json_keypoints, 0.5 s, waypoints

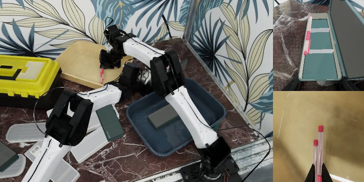R 586 -47 41, 38 48 -79, -8 -83 -55, 13. L 427 -248 13, 33 -79 -52, -92 -39 1, 67. Camera -134 10 704, 61 -20 -77, -30 -95 1
{"right": {"points": [540.3, -104.6, 136.2, 587.4, -33.3, 50.4, 584.8, -60.5, 32.6]}, "left": {"points": [387.1, -152.6, 75.0, 386.4, -264.4, 13.3, 466.6, -230.7, 12.8]}}

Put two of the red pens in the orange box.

{"right": {"points": [540.3, -99.7, 125.5, 585.6, -29.2, 38.6, 584.0, -51.6, 23.8]}, "left": {"points": [388.0, -152.0, 75.3, 390.2, -262.9, 13.4, 466.8, -229.9, 13.1]}}
